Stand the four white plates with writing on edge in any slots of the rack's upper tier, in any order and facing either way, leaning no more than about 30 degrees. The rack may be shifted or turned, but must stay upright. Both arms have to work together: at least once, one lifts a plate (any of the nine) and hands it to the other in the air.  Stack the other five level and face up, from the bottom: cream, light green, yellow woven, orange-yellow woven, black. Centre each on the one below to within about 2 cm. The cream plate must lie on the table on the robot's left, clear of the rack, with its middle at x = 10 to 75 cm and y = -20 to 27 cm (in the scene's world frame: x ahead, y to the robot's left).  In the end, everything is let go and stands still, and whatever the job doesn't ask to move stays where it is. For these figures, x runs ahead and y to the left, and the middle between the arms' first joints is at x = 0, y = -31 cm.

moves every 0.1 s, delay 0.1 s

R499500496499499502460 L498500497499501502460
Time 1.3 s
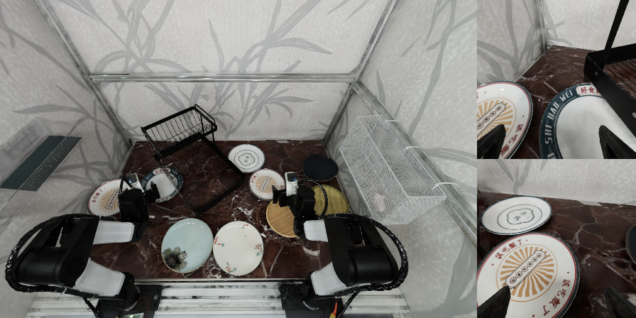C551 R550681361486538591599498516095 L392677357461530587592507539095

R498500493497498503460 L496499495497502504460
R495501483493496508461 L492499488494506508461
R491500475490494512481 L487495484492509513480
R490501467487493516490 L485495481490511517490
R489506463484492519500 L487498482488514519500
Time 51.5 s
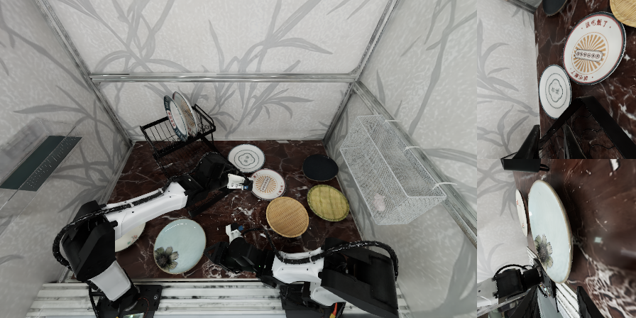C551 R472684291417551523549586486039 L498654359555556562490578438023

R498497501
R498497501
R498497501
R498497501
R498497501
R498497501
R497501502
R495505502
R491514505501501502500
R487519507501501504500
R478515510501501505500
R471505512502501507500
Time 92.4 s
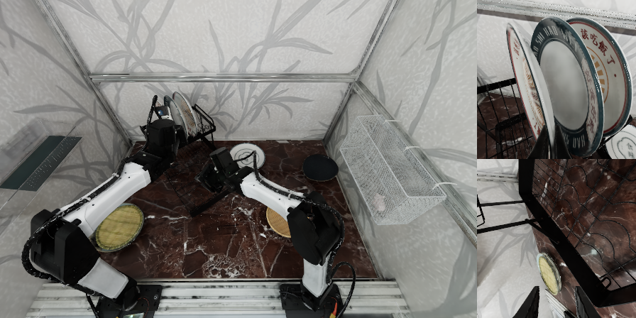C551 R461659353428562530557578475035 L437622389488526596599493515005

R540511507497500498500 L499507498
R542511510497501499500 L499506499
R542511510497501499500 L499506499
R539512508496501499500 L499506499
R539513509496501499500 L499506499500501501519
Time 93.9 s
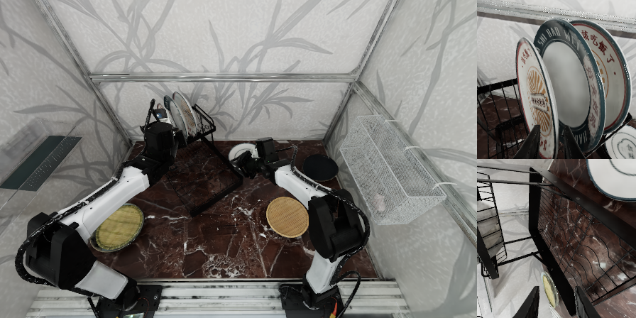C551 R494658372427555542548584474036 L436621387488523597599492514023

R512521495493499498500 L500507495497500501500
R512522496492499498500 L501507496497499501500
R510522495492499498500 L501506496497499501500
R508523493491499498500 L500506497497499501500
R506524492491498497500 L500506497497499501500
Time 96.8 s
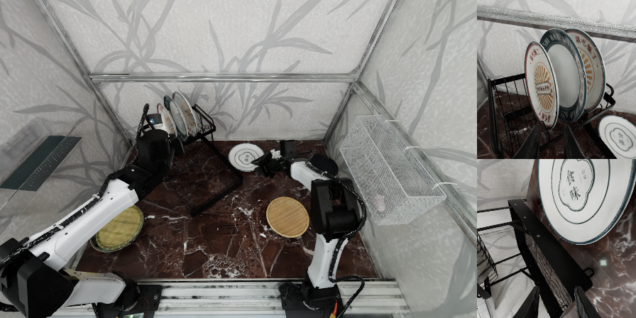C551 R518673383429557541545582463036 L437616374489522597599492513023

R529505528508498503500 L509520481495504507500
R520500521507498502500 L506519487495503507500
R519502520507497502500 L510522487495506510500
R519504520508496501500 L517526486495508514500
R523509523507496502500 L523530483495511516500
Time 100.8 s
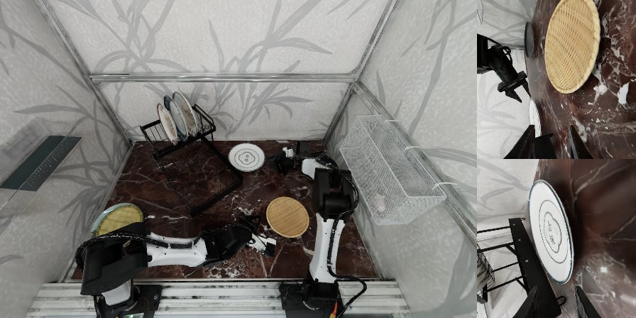C551 R535684396426551544543586471036 L519677320563546563478588458033

L520517489505512507500
L518518488505511507500
L515517489504510506500
L511515491502508504500
L510514493502507504500
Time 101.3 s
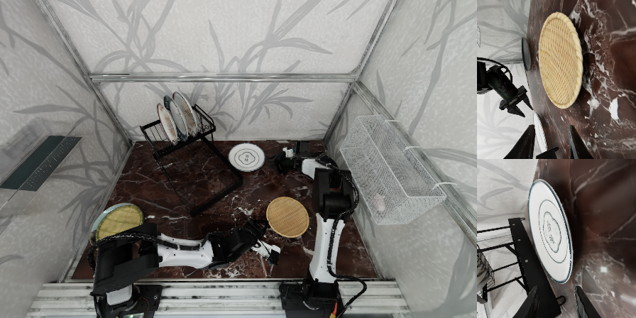C551 R535684396426551543543586471036 L525680317566547559468588465033

L510514493502507503500
L511516492502507504500
L511517491502508504500
L511516491501507504500
L508514493501506503500
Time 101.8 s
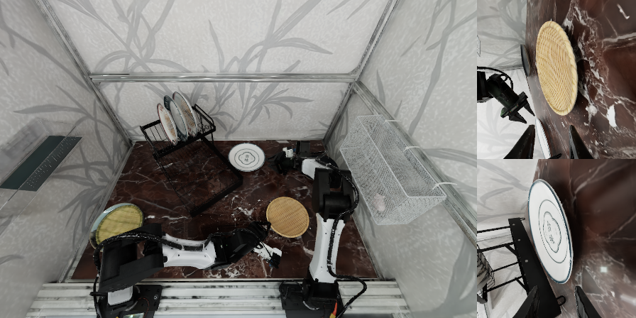C551 R535684396426551543543586471036 L527682316567547557464588469033

L506513494500505502500
L504513495500504502500
L504513495500504502500
L503514495500503502500
L503514495499503502500
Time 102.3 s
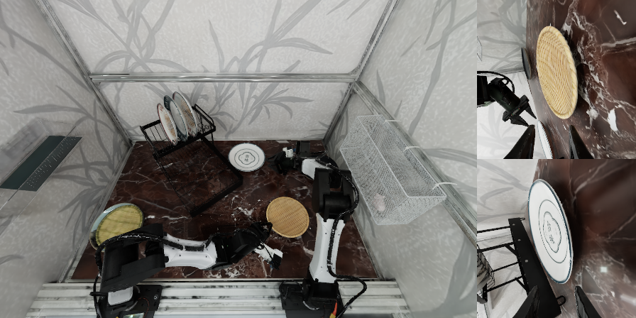C551 R535684396426551543543586471036 L528682315568547556463588471033

L502512496499503502500
L502507497
L501502499
hold
hold
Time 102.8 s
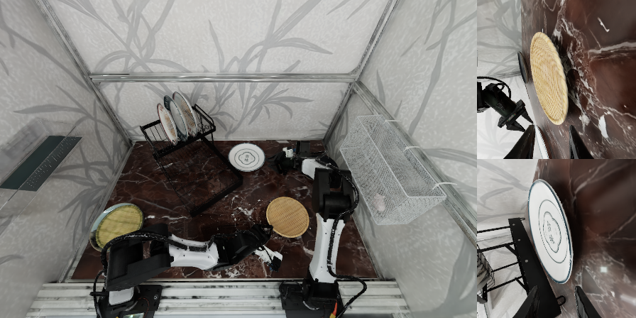C551 R535684396426551543543586471036 L529685314569548554461588472033

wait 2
L500505502
L501509504
L505517508
L509522512
L517517517
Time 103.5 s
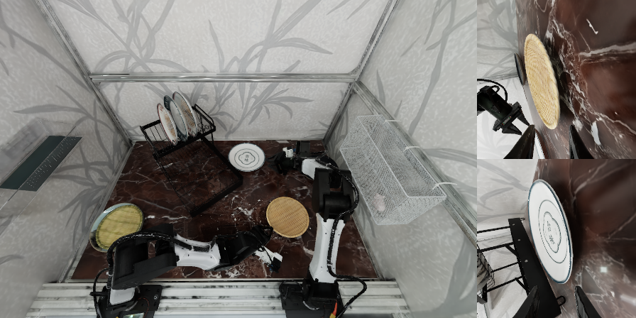C551 R535684396426551544543586471036 L530689314569549553459587472033

L521510522
L524499524501499497500
L522498522
L513499514
L504502507
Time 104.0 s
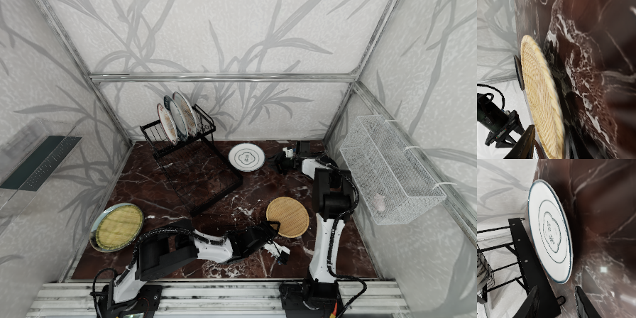C551 R535684396426551544543586471036 L539693321570547554463589472033

L498505503499500503466
L498504503499500503466
R499503502 L498503504499499502487
R498507503 L497503503
R495517507 L497503502
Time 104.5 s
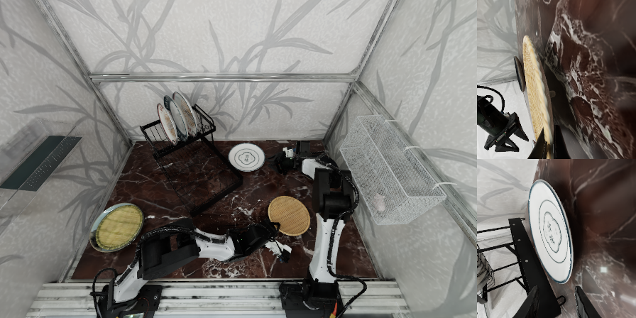C551 R535684396426551544543586471036 L540693322570547553462588472004

R492527510 L497503502
R484531515 L497495502501499500496
R478536518497499501500 L497488502503499498496
R471528520497499501500 L494474502504498496496
R467518520 L491461502505496493496
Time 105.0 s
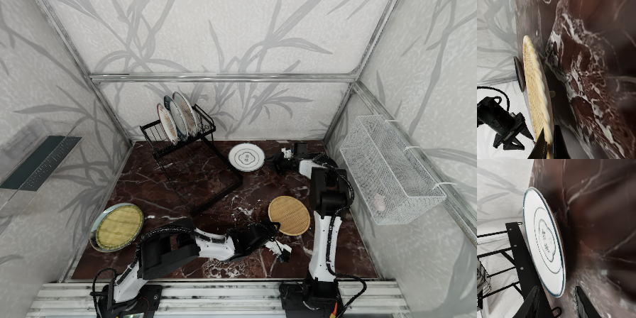C551 R533690400427551545542586471036 L540693322570547553462588472004

R475511515 L482451503504492493496
R485511511 L476442504503487493496
R493513507 L470438502500483492496
R495514505 L466438499498479491496
R495513505 L469448498498481491496
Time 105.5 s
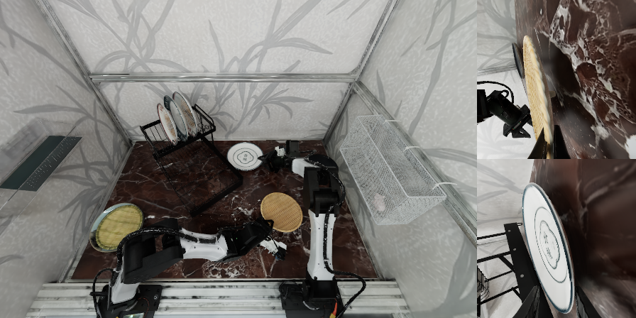C551 R527690403426551544542586471036 L531686323563550560461586468004

R495512505500499500464 L467457491498480492496
R495511503499499500464 L463465486497480493496
R495508501499499500486 L460467485497480494496
R496503500 L458465485498479493496
R497502499 L457464485500478491496
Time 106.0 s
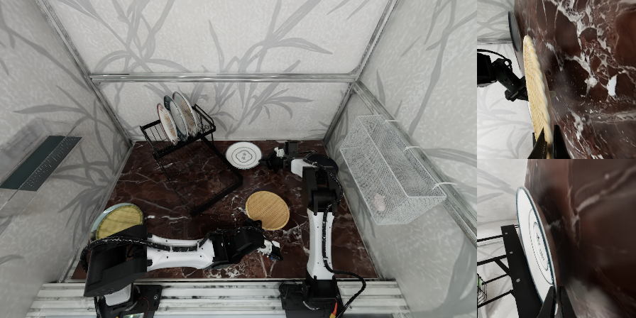C551 R527693405426551544542586471005 L518677318549555568467583456004

R498501498 L456467484500478491496
R498497498 L454471484501478492496
R499493498 L452472486502478492496
R499490498 L452474487503478492496
R501478498 L450475488504478493496
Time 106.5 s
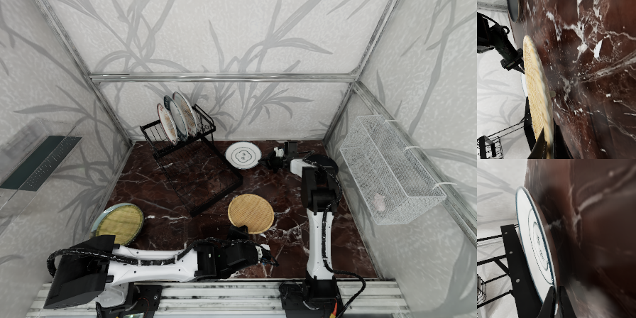C551 R526693405426552544543586471005 L503672310535557575478582447004

R502466497 L448476488505477493496
R505459494 L446478491506477494496
R509453491500499499496 L444479494507478494496
R512447488 L442481498509477495496
R514442487504498499496 L440481500510477496496
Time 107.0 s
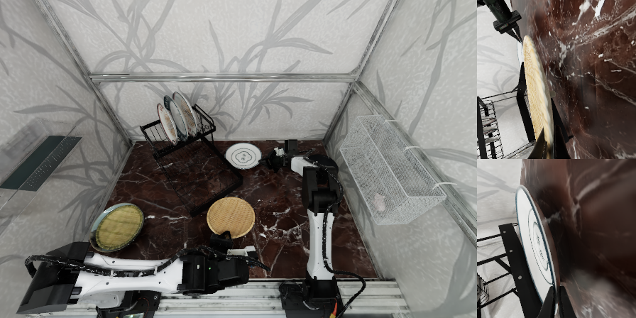C551 R526691403427555540543583465005 L487668304518557580491582443004

R513442489506497499496 L447481502510480496496
R515444488507497499496 L446482507511481497496
R516448485507497499496 L445482511512481497496
R515449483506496500496 L443482513513481498496
R511451478507494500496 L444483517513481499496
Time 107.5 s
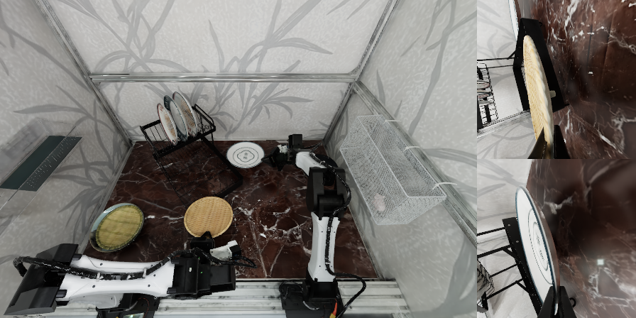C551 R529681398428558538546581464005 L470667304500555583504583445004

R507455474507493501496 L445483521514482500496
R503458471507492502496 L447483524514483501496
R501461468506491503496 L449484524514484502496
R499463467506490503496 L452484525514486503496
R498463466506490503496 L454485525513486503496
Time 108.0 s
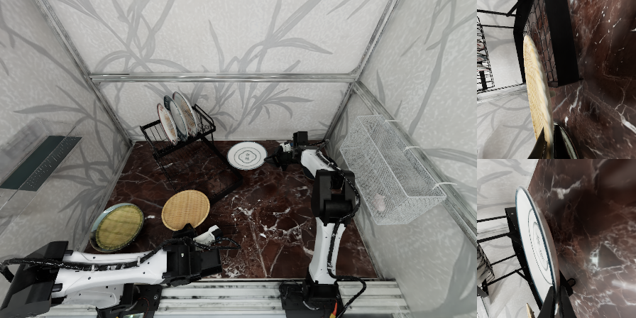C551 R531674391428560535551580468005 L452667312480551583515586451004

R496464465507489504496 L455486525513487504496
R495465465507489505496 L458487526513488505496
R492467465507488506496 L459488525512488506496
R490468465507488506496 L459489524511488506496
R487469465507487506496 L459490522511488506496
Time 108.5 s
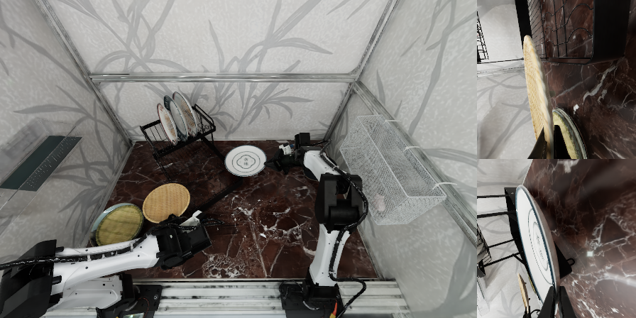C551 R530670381425559529554580475005 L435669321461548579521588457004

R484469464507486507496 L457491519511487506496
R484470467506487507496 L461491516510488506496
R482471468505487508496 L464491510510488506496
R481473470505487508496 L466492504509489505496
R481473470504488508496 L464493500509488505496
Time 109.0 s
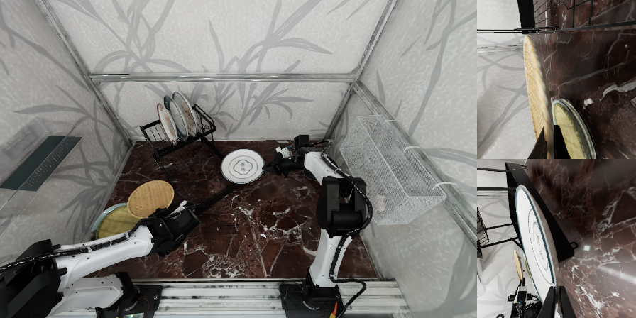C551 R526667373422558522556581483005 L420672327446546571526589462004

R481473470504488508496 L462495497508488506496
R478472473503488508496 L460496490508487505496
R474470476502488509496 L459497483507487505496
R475470480501489509496 L463496480507487504496
R477469485502490509496 L465496476507488504496
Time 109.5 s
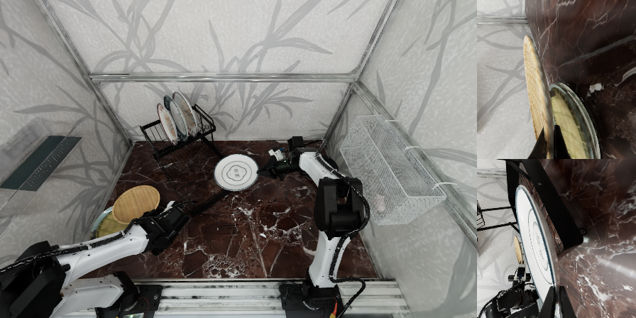C551 R519667367419557512556582489005 L407677324435546561530589465004

R482470489502491508496 L469496475507489504496
R485475490501493508496 L471496475507491504496
R487480490499494508496 L475494478506492505496
R488485490498494508496 L478493481506494505496
R491486491498495508496 L484492488506496505496
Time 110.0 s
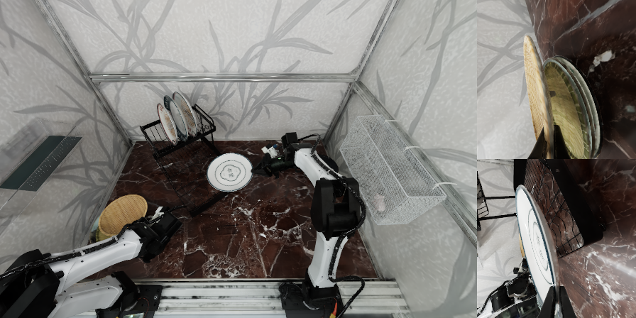C551 R514662365418556507556583495005 L398679316429546553535589469004

R492484492499495508496 L485492489506496505496
R492483492499496508496 L486492490505497505496
R491481493499496508496 L486492489505497505496
R490482493499496508496 L486493488504497505496
R490483493499496508496 L487493488504497505496
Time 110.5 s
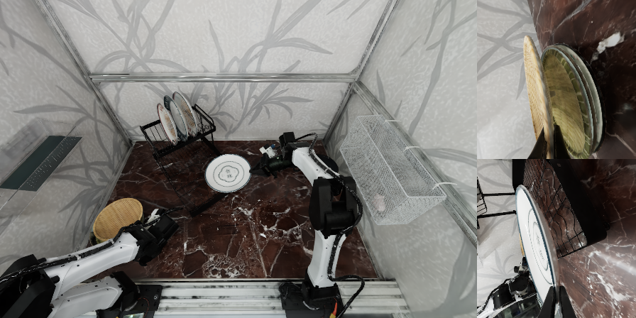C551 R512662365418557505556582495005 L396680313427546551536589471004

R491483493499496508496 L487494488504497505496
R492483493498496508496 L487494489504497505496
R494483494498497508496 L489493492504498505496
R495483493499497508496 L491492494504499505496
R496484492499497507496 L492492495504499505496
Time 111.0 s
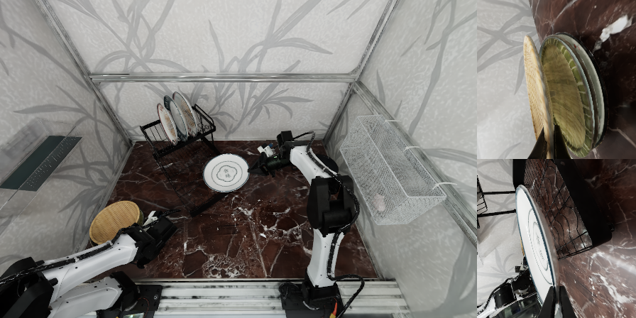C551 R510662366418556504556583495005 L394680311426546549537589472004

R496484492499497507496 L493492495504499505496
R496484492499497508496 L493492495504500505496
R496485493500497507496 L493492497504500505496
R497488495500498506496 L495492499503500505496
R498490497500499504496 L497493501502500504496
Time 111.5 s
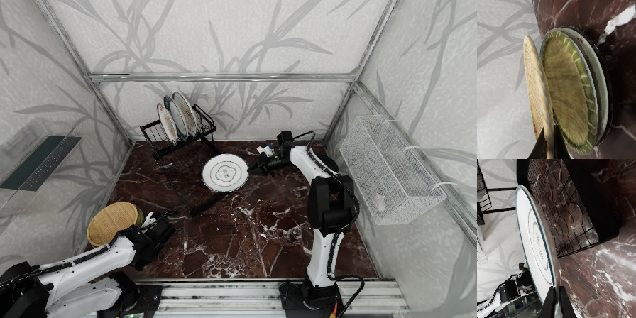C551 R510660364415553501553584495005 L392680309425545549536590474004

R499492499 L499496501501500503496
R500494500 L500498501
R501496500
R501497500
R501498500
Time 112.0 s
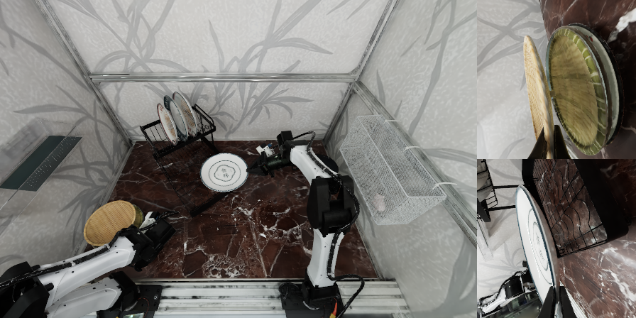C551 R509659364414551500551586495005 L391678309423541549533591476004

R500498500
R501498500
R500498500
R501498500
R500498500
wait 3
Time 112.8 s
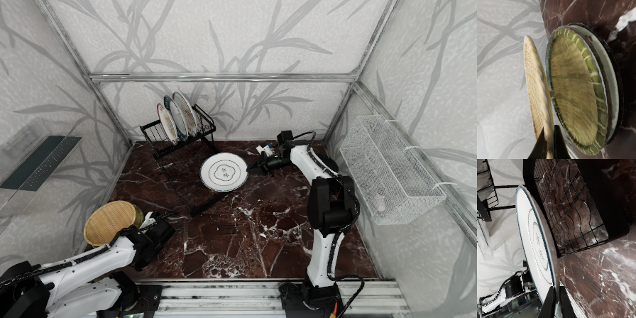C551 R509658364414551500551586496005 L391679309423541549533591476004

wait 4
L501502501
L501504501500500498496
L502508503500499496496
L504513504501499494496
L504517503500499494496
L504520502499500495496
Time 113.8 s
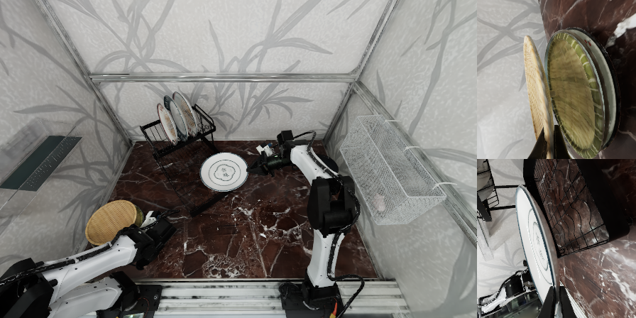C551 R509658364414551500551586496005 L392680310424542549535591477004

L502517500499500496496
L500514498499500497496
L498511496497500495520
L498509496495500494520
L498508495491500489515
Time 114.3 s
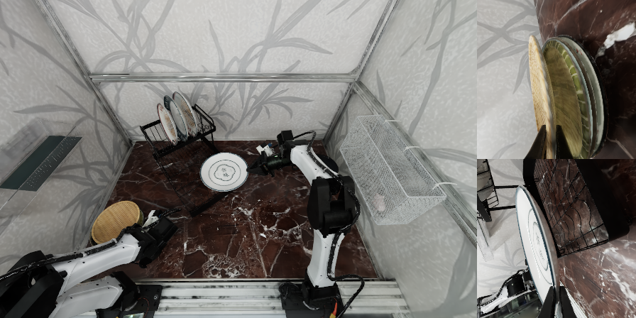C551 R509658364414551500551586495005 L393682312425543549538590479015

L500508495487501483500
L508505492488502485500
L519502490490504488500
L526501485491505493500
L525501480493502494500
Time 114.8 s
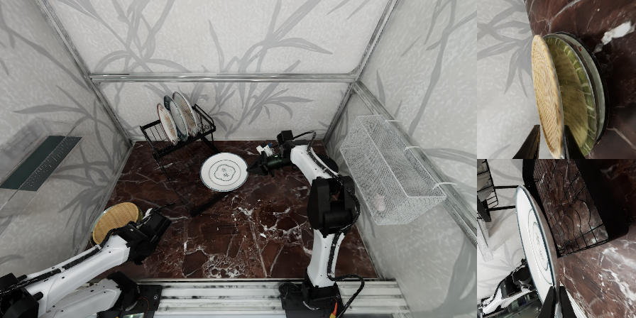C551 R509658364414551500551586495005 L394680311430555546548584473023

L518497478494498495500
L512495477495496496500
L511492481495497496500
L511491484495499497500
L520490492494507498500
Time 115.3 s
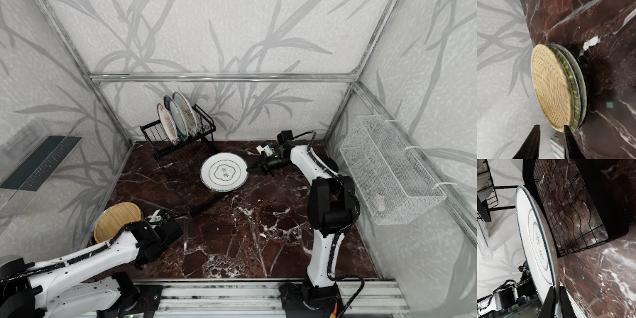C551 R509658364414551500551586496005 L403674308434556549548583471023

L528491498494513500500
L522497499494512500500
L522499502494513501500
L524498505494516503500
L533495510495521502500
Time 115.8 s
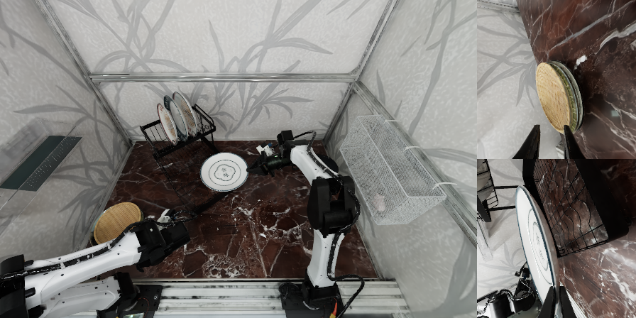C551 R509658364414551500551586496005 L412669310442556559543583464023

L538494514497523502500
L538494515497524502520
L540493516498524502520
L542491517499525501511
L544490518499526500500
